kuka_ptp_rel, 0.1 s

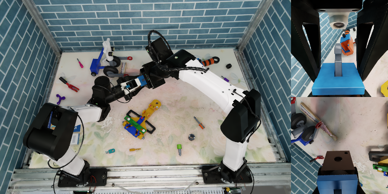R joints 40 111 107 -52 -10 100, 361 36 205, 30 49 -82, -75 -40 -52, 43. L joints -21 96 38 50 37 36, 371 54 177, 53 -84 -11, -76 -40 -51, 48. Camera -100 31 833, 51 0 -86, -2 -100 -1

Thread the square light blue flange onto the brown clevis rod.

R: GRIP(29.9)
L: PTP_REL {A1 -0.01, A2 0.06, A3 0.01, A4 0.09, A5 0.00, A6 0.00}
L: GRIP(33.9)
